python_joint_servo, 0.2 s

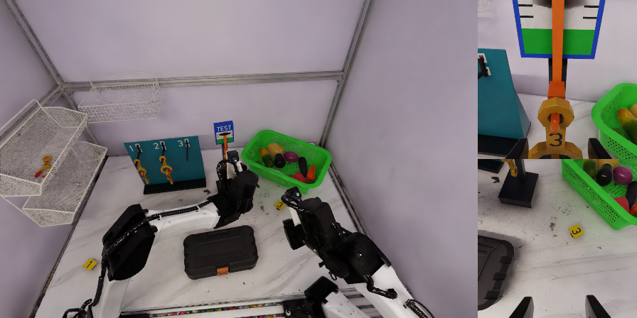R joints 28 34 49 -58 14 4, 188 -240 225, 72 13 -68, 28 -95 12, 42. L joints -58 121 92 16 -68 -13, 413 -70 239, 98 17 -10, 17 -99 1, 45. Camera -126 -65 822, 69 -5 -72, -8 -100 -1
right.servo_j([0.490, 0.586, 0.856, -1.021, 0.243, 0.062])
right.gripper.move(0.042)
left.servo_j([-1.021, 2.116, 1.605, 0.274, -1.191, -0.225])
left.gripper.move(0.045)

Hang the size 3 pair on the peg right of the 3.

left.servo_j([-0.993, 2.131, 1.623, 0.258, -1.164, -0.218])
left.gripper.move(0.046)
